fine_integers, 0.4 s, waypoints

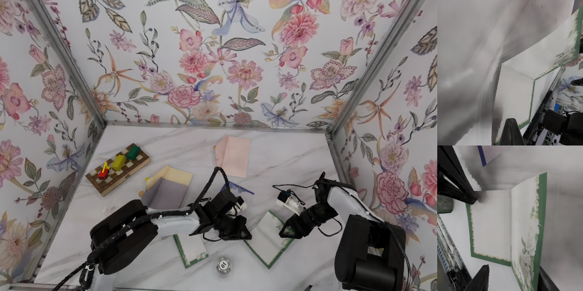R 230 -263 63, -16 57 -80, 60 -59 -54, 47. L 215 -138 34, -14 -78 -61, -11 -60 79, 0. Camera -41 -37 861, 62 2 -78, 5 -100 1
22955,-26271,6283,-23514,-8658,-690,4716,21526,-13765,3447,22203,-2033,-954,0

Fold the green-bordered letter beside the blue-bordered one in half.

21232,-24588,7533,-23200,-8351,-432,6022,21698,-13850,-317,22434,-1974,-1102,0
